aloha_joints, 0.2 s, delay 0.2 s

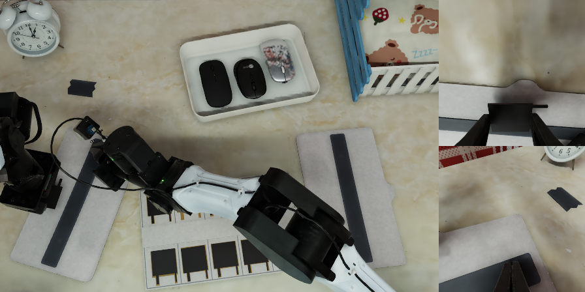R joints 57 146 99 15 0 0, 361 249 16, 47 72 -52, 83 -55 0, 0. L joints 7 96 55 -50 0 -72, 267 332 32, -2 0 -100, 98 -20 -2, 43. Camera 10 13 868, 39 -1 -92, 0 -100 1
[0.114, 1.667, 0.956, -0.876, 0.004, -1.262, 0.50, 0.998, 2.542, 1.733, 0.263, 0.001, -0.007, 0.00]

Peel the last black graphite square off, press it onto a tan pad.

[0.114, 1.614, 1.031, -0.915, 0.006, -1.261, 0.42, 0.999, 2.493, 1.810, 0.101, 0.003, -0.009, 0.00]
